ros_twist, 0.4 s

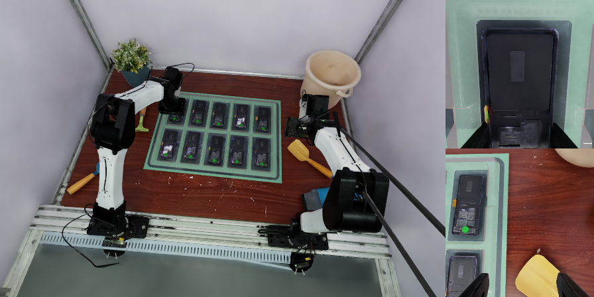R 370 -309 122, 55 -1 -83, -4 -100 -2, 62. L 488 181 23, 30 -2 -95, -4 -100 0, 52. Camera -147 -45 872, 48 1 -88, 6 -100 2

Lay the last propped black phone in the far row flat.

right_twist: {linear: {x: 0.000, y: 0.000, z: 0.000}, angular: {x: 0.00, y: 0.00, z: 0.00}}
right_gripper: {position: 0.062}
left_twist: {linear: {x: 0.002, y: 0.000, z: 0.002}, angular: {x: 0.00, y: 0.01, z: 0.00}}
left_gripper: {position: 0.048}
